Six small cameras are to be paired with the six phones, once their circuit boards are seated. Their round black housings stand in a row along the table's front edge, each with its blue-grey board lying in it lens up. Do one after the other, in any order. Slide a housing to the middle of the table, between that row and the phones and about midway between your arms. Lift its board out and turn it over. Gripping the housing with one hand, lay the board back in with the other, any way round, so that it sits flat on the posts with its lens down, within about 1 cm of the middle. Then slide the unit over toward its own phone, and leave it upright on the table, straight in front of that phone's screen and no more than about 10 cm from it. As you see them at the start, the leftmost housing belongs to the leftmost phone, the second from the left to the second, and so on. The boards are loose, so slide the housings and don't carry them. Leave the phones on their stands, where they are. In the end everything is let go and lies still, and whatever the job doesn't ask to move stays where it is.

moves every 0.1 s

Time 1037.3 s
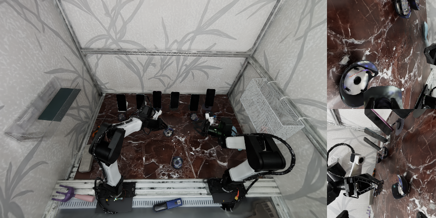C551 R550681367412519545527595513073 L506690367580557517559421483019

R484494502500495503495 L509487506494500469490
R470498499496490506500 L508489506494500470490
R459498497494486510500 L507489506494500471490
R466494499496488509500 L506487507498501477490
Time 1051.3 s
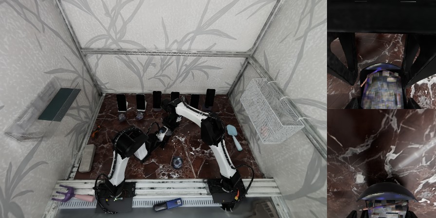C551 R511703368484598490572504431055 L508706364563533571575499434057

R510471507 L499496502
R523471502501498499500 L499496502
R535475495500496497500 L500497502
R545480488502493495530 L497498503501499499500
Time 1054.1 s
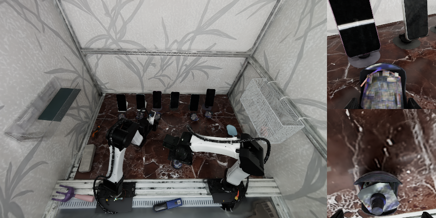C551 R525698315498600498597502478084 L487702395541527587591500458057

L499523508492499503500
R501501498 L498522507493499503500
R501501498 L498518506494499502500
L498515506495499502500
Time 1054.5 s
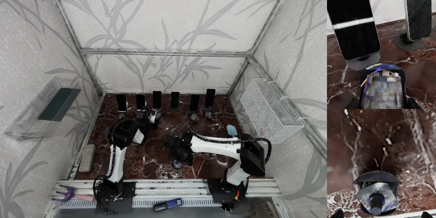C551 R525699314497600499597502478084 L488703398541529587591499458057

L498514505496499501500
L498513505496499501500
L497515503495499501500
L497515501495499502500
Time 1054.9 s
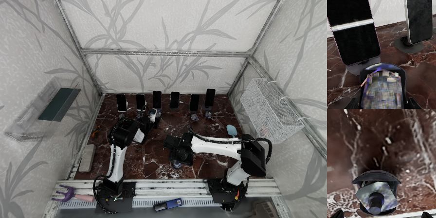C551 R525699314497600499597503478084 L489702399541528587591500458057

L496516500495499502500
L496516499495499502500
L496516499495499502500
L496516499495499502500
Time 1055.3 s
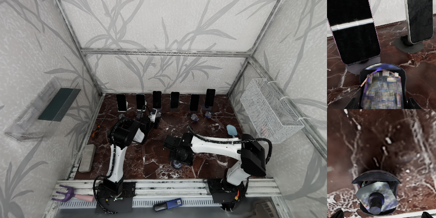C551 R525699314497600499597503478084 L489703399541528587591500458057

L496514499496499501500
L496510500497499501500
L497504501
hold
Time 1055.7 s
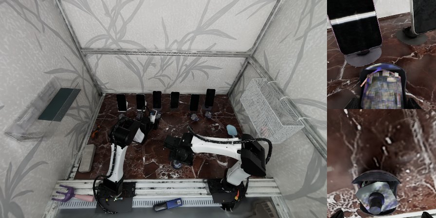C551 R525699314497600499597503478084 L488707399540532586591499458057

hold
hold
hold
R499505498500500498496 L498497497500499500524
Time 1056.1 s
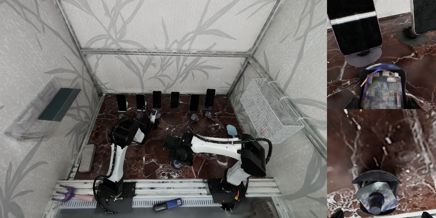C551 R525699314497600499597503478084 L488707399540532586591499458057

R498511495 L497494494500500500524
R495517492500501497500 L496493491500500500514
R494522491499502497500 L496491489
R494523493499503497500 L496490489
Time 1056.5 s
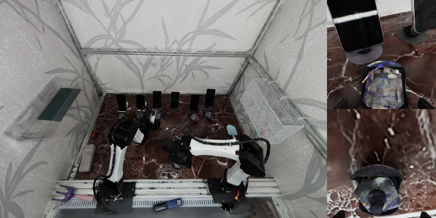C551 R524701311497600499598502478081 L487707398539533586591499459080

R496521496500503498500 L496488488
R497517499 L496488487
R497515500 L496488487
R498514501 L496488488
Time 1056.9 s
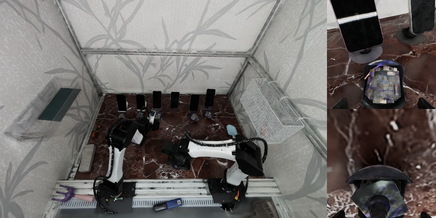C551 R523705310497600499597503476081 L486704395539532586591499459080

R499514500 L496490488
R500514500 L496492488
R500514500500500498500 L497493490
R500514501 L498493493
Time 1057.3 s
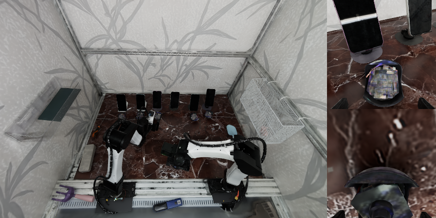C551 R522706310496600499597504476081 L485702393539532586591499459080

R500512501 L498495494
R500510501 L498497494
R501509501 L498499494
R502509501 L498499494
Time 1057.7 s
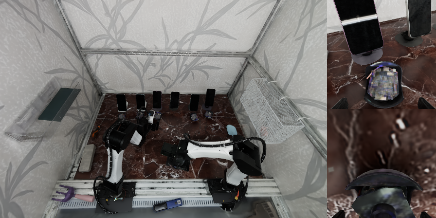C551 R522707310496600499597504476081 L485701393539532586591500459080

R502509500 L499499494
R502507500 L499499495
R501503501 L500499497
R500501501 L500501498
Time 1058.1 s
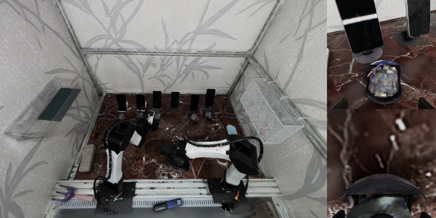C551 R522709310498600499597502476081 L485701392539532586591499459080

hold
hold
hold
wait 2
R500499500500500501470 L501497496498501496492
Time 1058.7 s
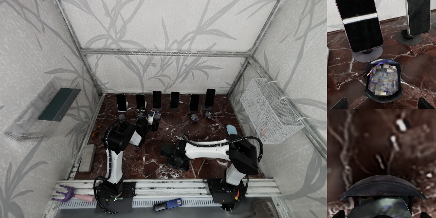C551 R522709310498600499597502476074 L485701392539533586591499459078

R500499500500500501470 L501495492496502493492
R498497502500500502484 L497488483492503488495
R498496504500499502495 L494482477489504484500
R498496505500498502495 L491478471486505481500
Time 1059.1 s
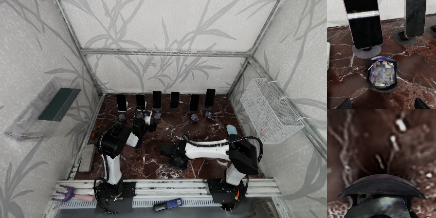C551 R522709310498600499597502476057 L482698388542534584591490459072

R497495505500498502495 L491478468484505478500
R496493513501494502505 L493484466481506478500
R495491522501491502500 L495490465479507477500
R493491534501485502500 L498496468478508477500
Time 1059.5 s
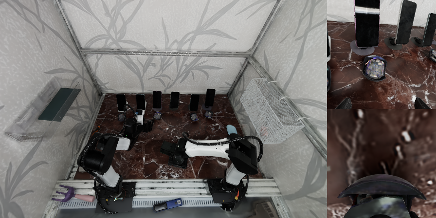C551 R521708314497600499598503481057 L477686379552533579584464460072

R492493540501479501500 L500501471477508477500
R493495542501474500500 L502505476477508477500
R495496543501470499500 L503505478477508476500
R495495544501468499500 L504504479478508476500
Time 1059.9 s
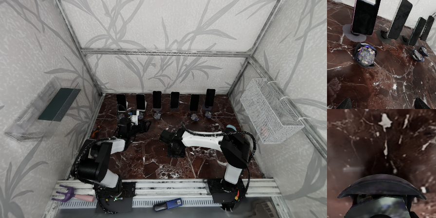C551 R519708327497600500600503501057 L474685373562534571572439466072

R495495545501467499500 L504502480479508476500
R496495545501467499500 L504499481481509476500
R496496545500467499500 L503497482482509476500
R497496545500467499500 L503498482482508476500
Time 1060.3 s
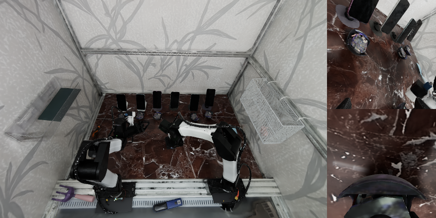C551 R517708340497600500597503525057 L473685370571531563557422474072

R496496545500467499500 L504499482481508476500
R498496530500475499500 L505500486486507482500
R498496529500475499500 L505497488488507483500
R498496531499474499500 L503494487489507482500
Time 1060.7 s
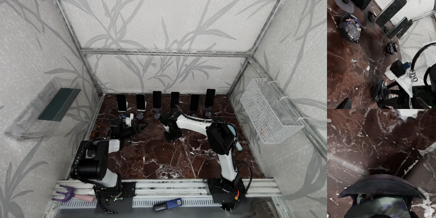C551 R516708353499600500586501551057 L472684365579525556538409486072

R496497536499474500500 L501496490490505485500
R498497537499476500500 L500499492492504489500
R500497525499480500500 L502500495495503493500
R500497515498484500500 L503501497497503496500
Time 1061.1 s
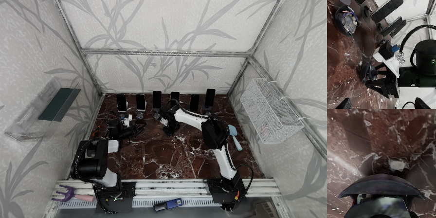C551 R515709364499600500574500567057 L471683364582520554529405492072

R498499502498489500500 L503502498498503497500
R496501496498494500500 L503502498498503498500
R498492499500497502528 L503503499499502498500
R500482505501498503528 L502503499
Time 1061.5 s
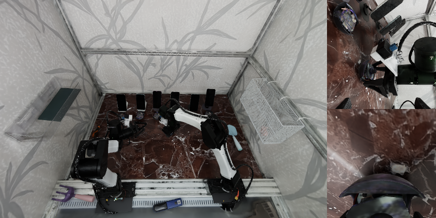C551 R515709365500600500570500571066 L472683363583520553527404493072

R500480505501498504518 L502502500
R499478504502498504500
R498476503504499506500
R498473503506499508500
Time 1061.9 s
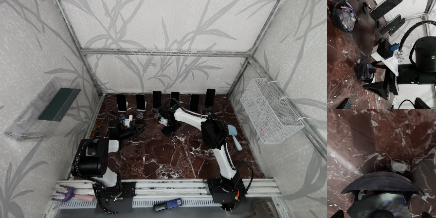C551 R515708365500600500569500572084 L472683363583519552526404493072

R496470505510499513500
R494468508514499516500
R490471512516497519500
R486474517518494521500
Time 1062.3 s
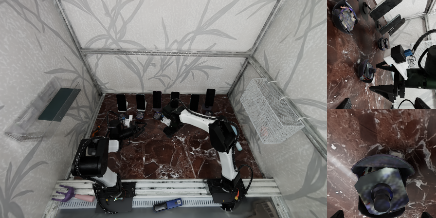C551 R517704363493599507568500573084 L472683363584519552526404493072

R484483518515488520483
R484490517512484517483
R484490514509485514490
R485490511508481513500
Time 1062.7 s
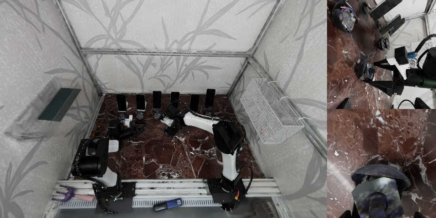C551 R516705366482597515561499579068 L472683363584519552526404493072

R485489509507478514500
R487487508506482513500
R486486506506480513500
R484485505508478513500
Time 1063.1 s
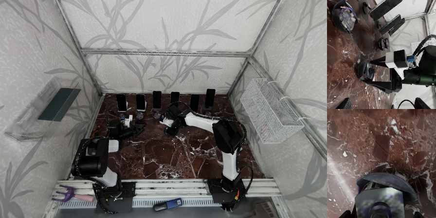C551 R514707367472595513545501589068 L472683363584519552526404493072

R485485503507481512500
R485484502506485511500
R487482503504490510500
R489483503503493509500
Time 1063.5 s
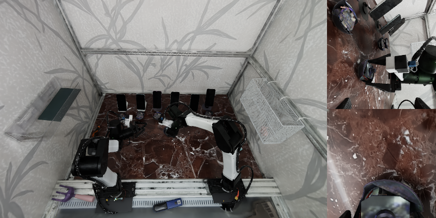C551 R512707367467594512533500594068 L472683363584519552526404493072

R491483503503496508500
R492484503503497508500
R493484503502498508500
R493484503502498507500
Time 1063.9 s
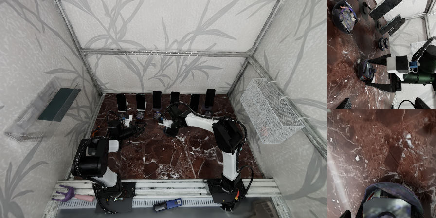C551 R511707367465593512532500595068 L472683363584519552526404493072

R494485503502498506500
R495488502502499505500
R497493501501499503500
R499498500
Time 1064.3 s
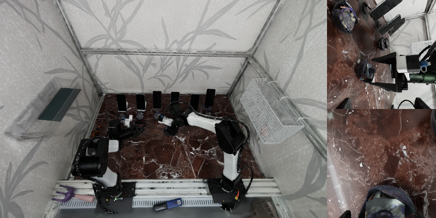C551 R510702368459590513530500595068 L472683363584519552526404493072

R501502499
R501503500
R501503499
R501503500
R501503500
R501503499
R501502499
R501502500
R501502500
R501502500
R501502500
R501502500
R501502500
R501502500
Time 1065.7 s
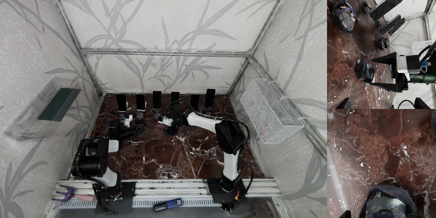C551 R510702368459590513530500595068 L472683363583519552526404493072

hold
R501501501500500500465
R502501501500500500465
R503502501500500500481
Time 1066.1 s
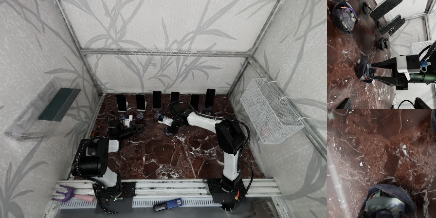C551 R510702368459590513530500595034 L472683363583519552526404493072

R503502501
R503502500
R502502499
R501502498500499500476
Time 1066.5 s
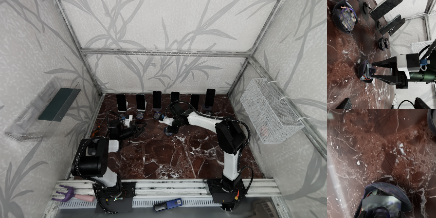C551 R511702369459591513531500595033 L472683363583519552526404493072

R500502498500499500476
R500502497500499500487
R500502497500500500491
R500502497500500500491
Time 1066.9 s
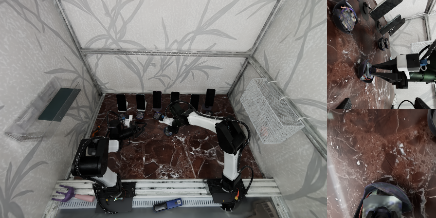C551 R511702369459590513530500595019 L472683363583519552526404493072

R500502498500500500491
R500502498
R500502498
R500502498
R500502498
R500502498
R500502498
R500502498
R500502498
R500497499498502501490
R499492499496503502490
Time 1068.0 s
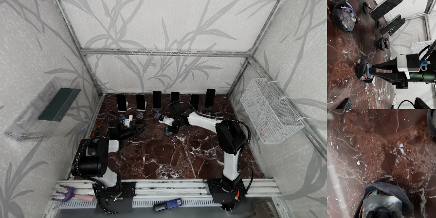C551 R511702369459590513531500595019 L472683363583519552526404493072

R498484499492505506490
R498476500489507510490
R498471500485509515490
R496467502485510518490
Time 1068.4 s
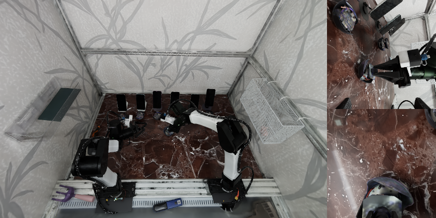C551 R513701368454589506537512592019 L472683363583519552526404493072

R495470500483511520490
R494472498483511522490
R494471498482511523490
R494470498482511523490
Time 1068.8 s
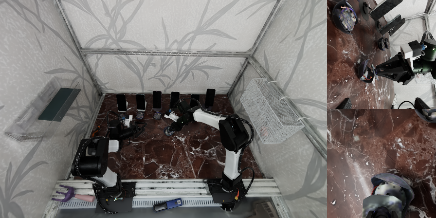C551 R514699368441581497544535582019 L472683363583519552526404493072

R494467500483511524490
R493465500484511524490
R493464500484510525490
R492463502484510525490
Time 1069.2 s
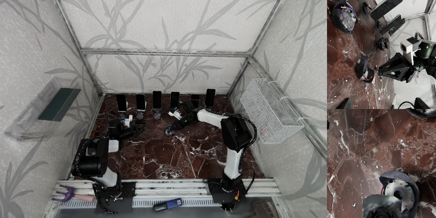C551 R515696367429570492546555569019 L472683363583519552526404493072

R492463503485510525490
R493464503485511525490
R492465503485511525490 L502496502502501501500
R492465505486511525490 L505491505503502501500
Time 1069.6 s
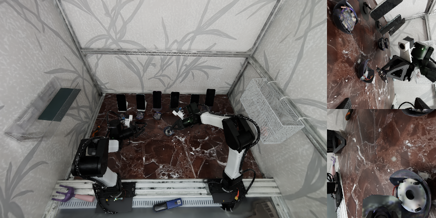C551 R515694366415552490542578547019 L472683363583519552526404493072

R491467507486510525490 L510491506502504499500
R491468508486510525490 L515491507502505497500
R492471509487510525490 L527494507499509493500
R492475509487510524490 L537494507496513490500
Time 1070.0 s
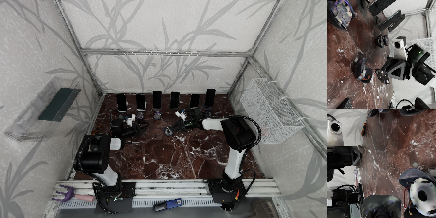C551 R514693366406534494531592525019 L478685365587519546524403495072

R493476510492507519490 L532489507498511490500
R493478513493507518490 L534485507499512489500
R494480514493509517490 L537484506499513487500
R496483512493509515490 L535486506499513488500
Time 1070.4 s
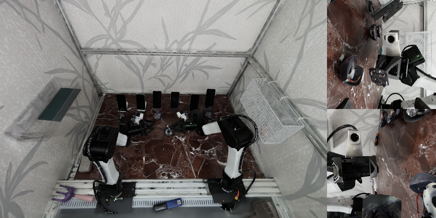C551 R513691367402520500519597511019 L489686367593513535514401499072

R497482510492509516490 L539486504498515487500
R496478510494508516490 L537484503498514487500
R496478509496508515490 L534485504499513488500
R497477507499506513490 L530486503499510490500
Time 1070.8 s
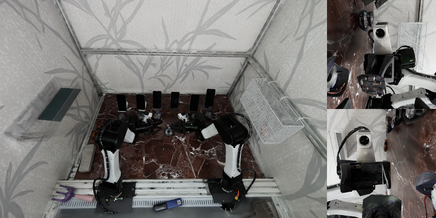C551 R514690368401509506509600498019 L500686369597504523503400504072

R498475507503504511490 L523485503500506492500
R498476506505503509490 L519486504501504494500
R498480504505502507490 L516488505501502495500
R498486504504502505490 L512491505501501496500
